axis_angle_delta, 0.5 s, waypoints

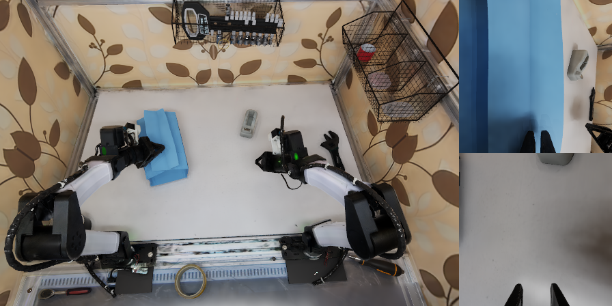R 288 -161 76, 46 50 -73, 12 -85 -51, 21. L 337 194 116, 54 -61 -58, 14 -61 78, 3. Camera -140 -21 875, 51 -3 -86, -5 -100 1

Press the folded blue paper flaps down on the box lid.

right position: 1.5 -5.7 2.9; rotation: -0.25 -0.96 -0.10 14.2; gripper: 3.0
left position: -1.1 0.2 -1.9; rotation: 0.02 0.99 0.12 3.4; gripper: 0.0
